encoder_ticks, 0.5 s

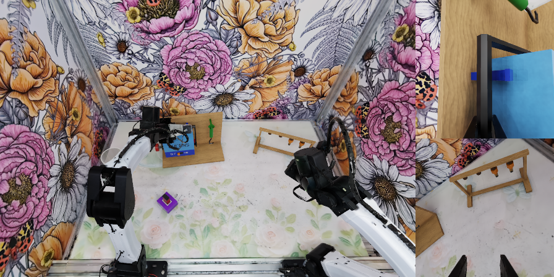R joints 29 56 59 -48 29 52, 274 -244 258, 78 -12 -61, -41 -84 -36, 31. L joints -5 105 82 -15 21 80, 509 195 196, 70 -42 -58, -67 -9 -74, 13. Camera -134 67 880, 65 -1 -76, -1 -100 0
2375,2690,2720,1503,2373,2641,31,1986,3244,2978,1880,2283,2963,13

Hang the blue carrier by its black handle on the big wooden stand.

2375,2690,2720,1503,2373,2641,32,1987,3247,2960,1896,2283,2964,0
